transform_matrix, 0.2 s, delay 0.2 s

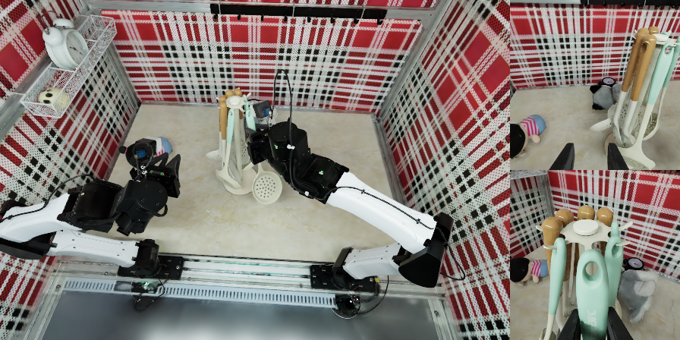R 275 -6 371, 82 51 -25, 54 -84 3, 19. L 174 188 366, 97 -15 -17, -16 -99 0, 30. Camera -196 -35 885, 56 3 -83, 6 -100 1
right matrix: 0.193 0.536 0.822 0.275 0.158 -0.844 0.513 -0.006 0.968 0.031 -0.247 0.371; gripper: 0.019
left matrix: 0.172 -0.156 0.973 0.174 -0.023 -0.988 -0.154 0.188 0.985 0.004 -0.173 0.366; gripper: 0.030

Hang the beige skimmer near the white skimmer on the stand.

right matrix: 0.194 0.529 0.826 0.282 0.164 -0.848 0.504 -0.001 0.967 0.038 -0.251 0.371; gripper: 0.000
